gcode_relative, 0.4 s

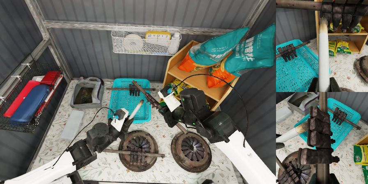R 281 -80 343, 55 52 -65, 69 -73 0, 16. L 263 62 275, 78 -59 -21, -61 -79 0, 14. Camera -47 17 871, 62 2 -78, 6 -100 2

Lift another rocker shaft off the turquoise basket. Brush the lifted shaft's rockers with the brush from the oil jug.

T1 G91 G1 X0.0 Y0.0 Z0.0 A0.0 B0.0 C0.0 S0.0
T2 G91 G1 X-9.5 Y40.0 Z-12.4 A2.5 B5.5 C4.0 S0.0
